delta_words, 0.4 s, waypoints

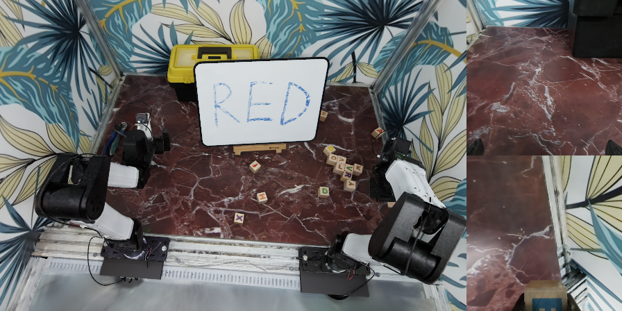R 503 758 267, 53 84 -11, 81 -55 -22, 29. L -285 756 516, -4 39 92, 100 2 4, 93. Camera 841, 1 87 49, 100 -1 0

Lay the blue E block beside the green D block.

R left 76 down 5 away 16 tipnear 9 ccw 27 tipleft 22 close 29 L right 0
